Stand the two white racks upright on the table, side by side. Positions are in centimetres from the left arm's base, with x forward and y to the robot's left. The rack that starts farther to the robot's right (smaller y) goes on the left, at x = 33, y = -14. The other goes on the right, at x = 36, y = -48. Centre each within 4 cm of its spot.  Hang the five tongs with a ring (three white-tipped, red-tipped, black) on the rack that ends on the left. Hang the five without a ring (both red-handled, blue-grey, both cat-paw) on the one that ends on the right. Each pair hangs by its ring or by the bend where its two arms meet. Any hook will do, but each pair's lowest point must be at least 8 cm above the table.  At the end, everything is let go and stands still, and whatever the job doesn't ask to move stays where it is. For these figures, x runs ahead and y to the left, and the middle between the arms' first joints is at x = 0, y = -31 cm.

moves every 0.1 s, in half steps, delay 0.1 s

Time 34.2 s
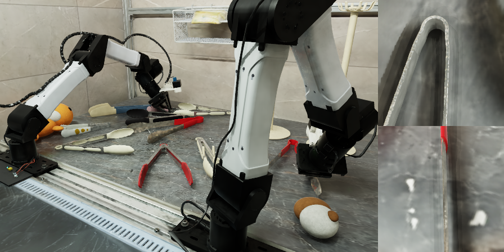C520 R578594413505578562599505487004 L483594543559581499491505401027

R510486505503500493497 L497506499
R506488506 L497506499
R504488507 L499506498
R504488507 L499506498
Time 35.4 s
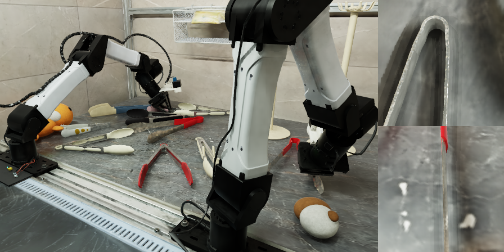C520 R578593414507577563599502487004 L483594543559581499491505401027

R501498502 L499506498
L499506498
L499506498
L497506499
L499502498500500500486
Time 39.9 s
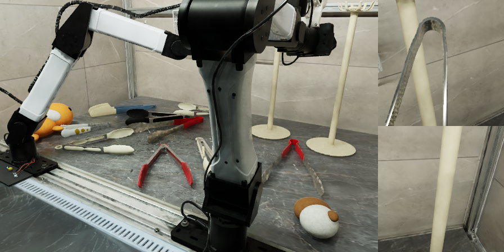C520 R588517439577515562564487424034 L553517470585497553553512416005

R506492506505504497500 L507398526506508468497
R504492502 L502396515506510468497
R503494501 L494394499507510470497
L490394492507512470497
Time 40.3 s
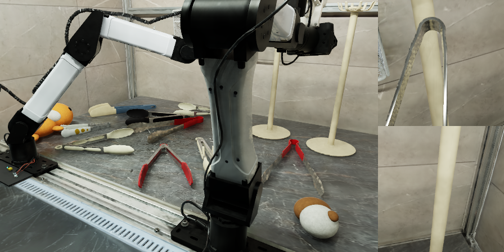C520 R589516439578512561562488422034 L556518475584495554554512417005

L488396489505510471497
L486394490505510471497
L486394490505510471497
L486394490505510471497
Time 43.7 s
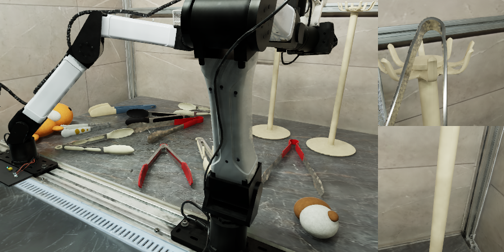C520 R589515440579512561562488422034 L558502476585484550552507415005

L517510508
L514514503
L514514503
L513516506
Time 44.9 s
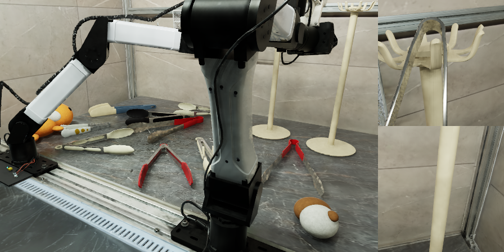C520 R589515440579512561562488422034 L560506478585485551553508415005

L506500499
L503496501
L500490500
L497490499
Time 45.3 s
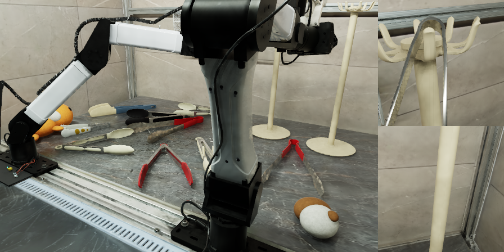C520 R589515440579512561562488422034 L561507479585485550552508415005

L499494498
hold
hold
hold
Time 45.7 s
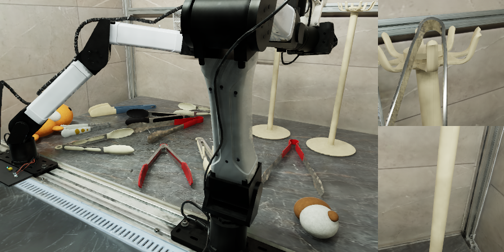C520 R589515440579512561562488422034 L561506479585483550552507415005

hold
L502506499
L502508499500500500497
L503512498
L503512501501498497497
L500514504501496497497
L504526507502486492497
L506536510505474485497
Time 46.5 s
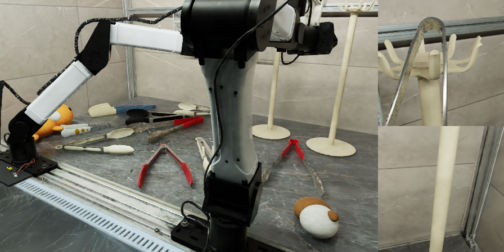C520 R589515440579512561562488422034 L560504479584479550552506415005

L519556507505472485497
L522562505504470488497
L511536503504478491497
L500512500502486496497
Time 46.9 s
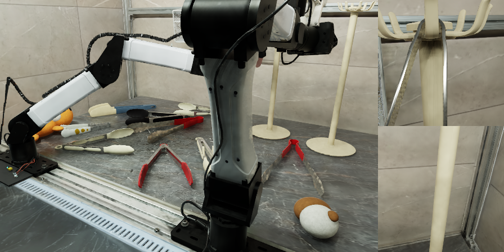C520 R589515440579512561562488422034 L564512480575470559562503422005

L497510499499490503514
L498512501498494504512
L500512500498494504509
L502514499499496506500
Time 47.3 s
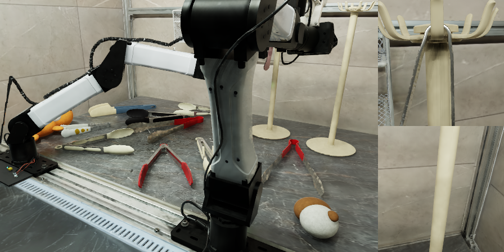C520 R589515440579512561562488422034 L563512480573470561565503424016

L502512496
L504512495
L504512495
L503512498
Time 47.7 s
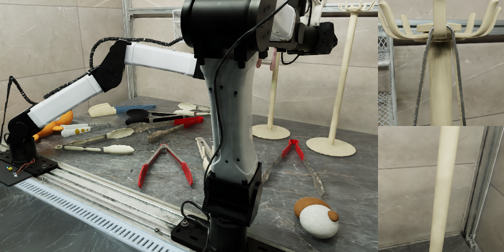C520 R589515440579512561562488422034 L563512480573470562566503425016

L497506495501500502500
L488502491501500497500
L477500481
L462480472500498493500
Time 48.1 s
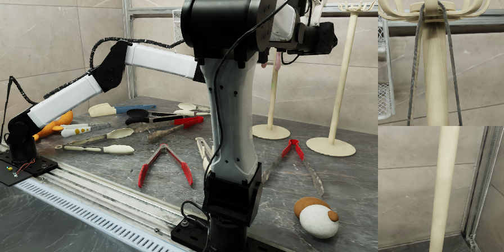C520 R589515440579512561562488422034 L564521479574475562565506425016

L437446463500498488500
L419416461501498483500
L393406486497494492500
L376410513493490504500
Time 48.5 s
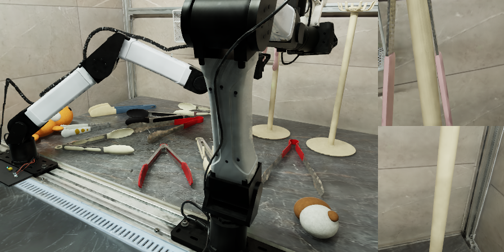C520 R589515440579512561562488422034 L557526473576481563565510425016

R478512506491490501500 L361416553489486516500
R456522513482482502500 L356420587484482524500
R427532519475470501500 L350436607480478529500
R403534522469462500500 L349458605479476534500
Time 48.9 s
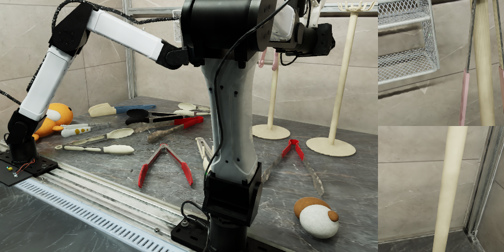C520 R585518441575517564566484427034 L536513482572493569569515430016

R380540523467452499500 L346482586477478538500
R366554522461446501500 L345498573475482539500
R350568524455440500500 L341500563476484541500
R340576526451436500500 L337496559478484537500
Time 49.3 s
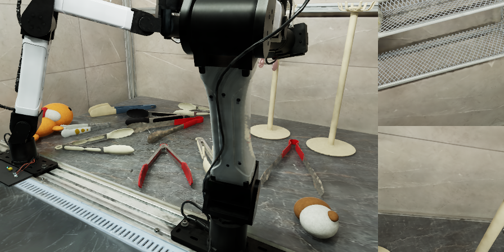C520 R566521447557527578582475449034 L513508497562512578575522437016

R334578525451434500500 L347492550482488535500
R335572522451432500500 L358492544482490532500
R338558520452432499500 L375494537483494529500
R339552522454432498500 L387488535485496526500
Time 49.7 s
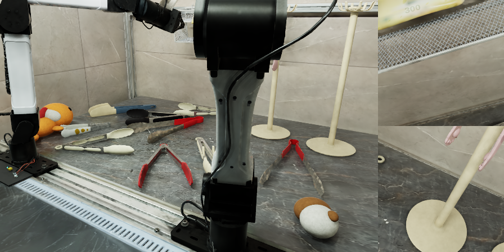C520 R540531452528546584594467487034 L490507507551528581576530442016

R337554518454432498511 L404476527488498519500
R336560512454432498511 L412464521491498512500
R334562506453430496512 L430456515496498505500
R336560501453430496507 L440454514500498500500
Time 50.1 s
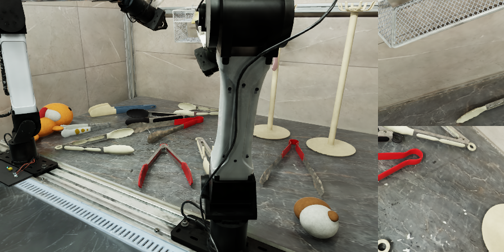C520 R514539457499563577591468527047 L478506514544539581574535443016

R337560495456428497511 L460458504
R338560490456428497508 L474462495
R340564484457426499511 L482462490503502493500
R340564481457426499507 L483460492504502491500
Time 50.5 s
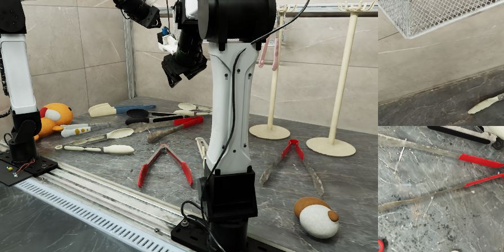C520 R489547461476578558574475563061 L475506515542541581574536443016

R343568475459426502510 L483458492505500490500
R346570471460424504507 L484460493505500490500
R350572466464426506511 L485464495505500490500
R353570464468428508507 L489472497503500493500
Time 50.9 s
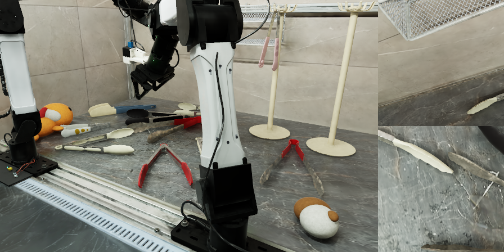C520 R464557463459585533546488588075 L473503514544539581574535443016

R363568458473434510511 L496486500
R372564457477438512507
R385560456480442513511 L503508501
R395558459483446515507 L503508501
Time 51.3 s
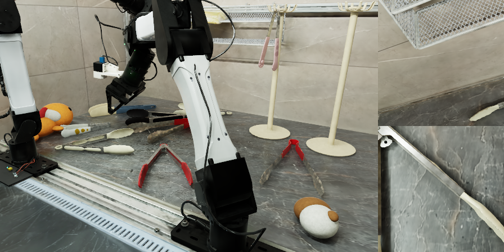C520 R443567462449585512518497598088 L473500514545537581575534443016

R408554458485452514507 L503508501
R419552456487456513500 L503508501
R427544458490460514500 L503508501
R434540458490464514500 L501508502
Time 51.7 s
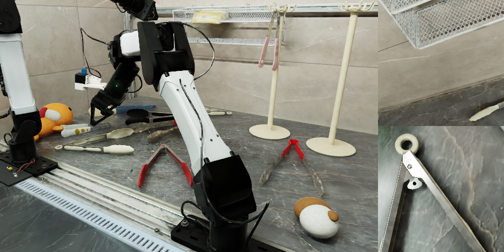C520 R429575460442582500498498600094 L473500514545537581575534443016

R444536459490470511500 L501508502
R452534461489474509500 L501508502
R465530463490480506500 L501508502
R473526467490484506500 L503508501
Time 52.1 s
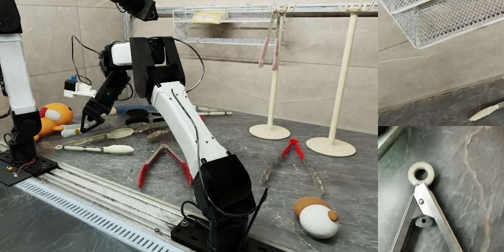C520 R421579459439579494486497599094 L473500514545537581575534443016

R484520470488488503500 L501508502
R489516474489490502500 L501506502
R491514475489492502500 L503506501
R495516470488494500500 L503506501
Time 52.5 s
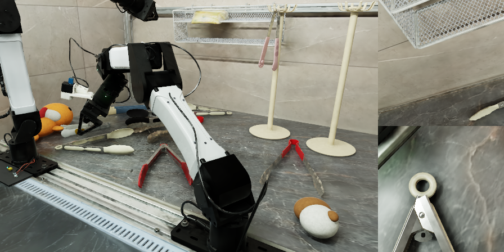C520 R420580459438578493484496599094 L473500514545537581575534443016

R495514470488494500500 L503506501
R495514470487494498500 L503504501
R496506474491494501500
R498504482493496500500
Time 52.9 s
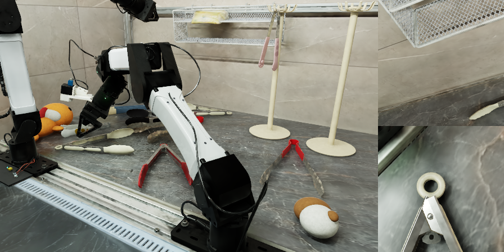C520 R419581456438578489482499598094 L473501514544538581575535443016

R499506491
R502506496
R502506499
R501506502
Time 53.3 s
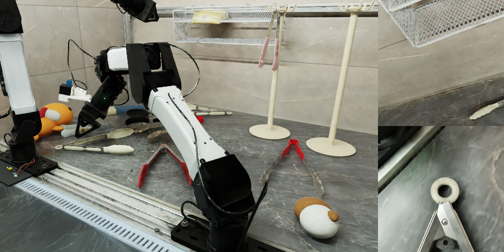C520 R419581455438577487481501598094 L473501514544538581575535443016

R501504502
R501504502
hold
hold
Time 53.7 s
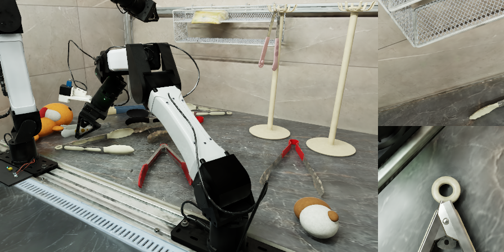C520 R419582455438578487481501598094 L473501514544538581575535443016

hold
R496508505
R491514505
R489528505
R486534504
R486534504
R488540503
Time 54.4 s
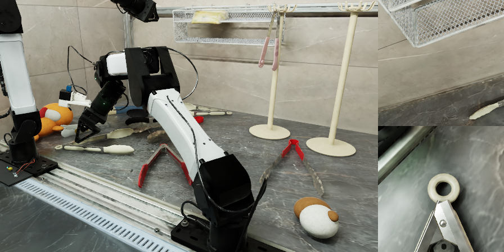C520 R418587455438578486480501598094 L473501514544538581575535443016

R492542503
R493540504
R493534504
R495528503
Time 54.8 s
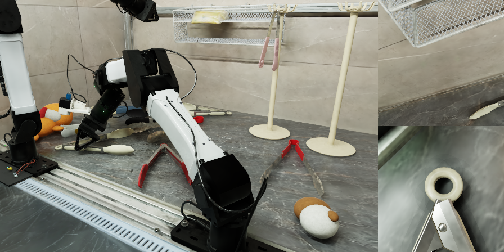C520 R418592455439578486480502598094 L473501514544538581575535443016

R495524503
R497518502
R497510502
R497510499
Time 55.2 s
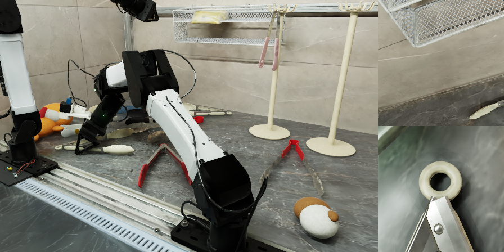C520 R417594455437577487480500598094 L473501514544538581575535443016

R501510497
R502510496
R502510496
R502510496
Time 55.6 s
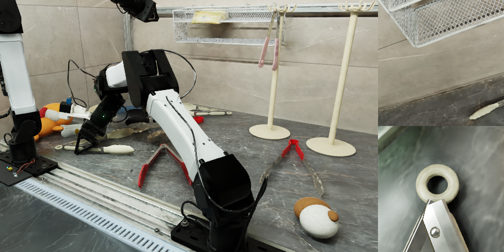C520 R416594456437576487480500598094 L473501514544538581575535443016

R505504497497504495460
R505500497499502494460
R508500497499502494460
R508500497499502494460
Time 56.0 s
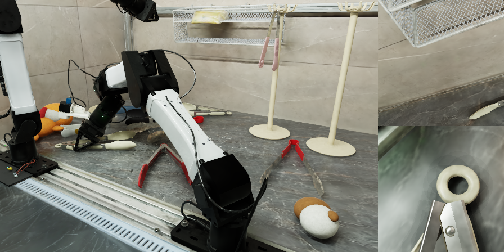C520 R416594455436576487480500598049 L473501514544538581575535443016

R509500499499502494460
R509500499499502494467
R509500499499502494467
R509500499500502496467
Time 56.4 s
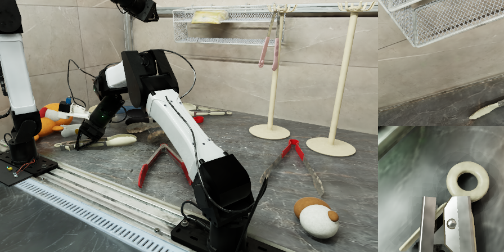C520 R416594455436576487480500598034 L473501514544538581575535443016

R509500499
R507500500
R507500500
R506500499
R505500497
R506500499
R506500499
R504500500
hold
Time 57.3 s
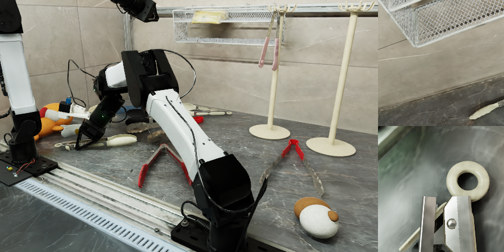C520 R416594455437576487481501598034 L473501514544538581575535443016

hold
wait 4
R498478504504500502490
R497458507508500505490
R496426512514502508490
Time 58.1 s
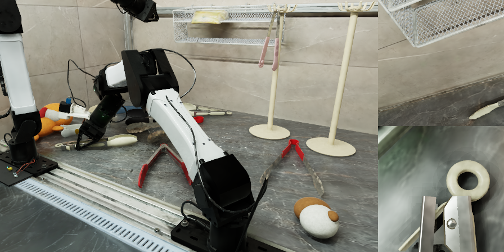C520 R418594455439578487481501598034 L473501514544538581575535443016

R493396519519504512490
R499354533525512517490
R504316545529520524490
R540300553528538523490
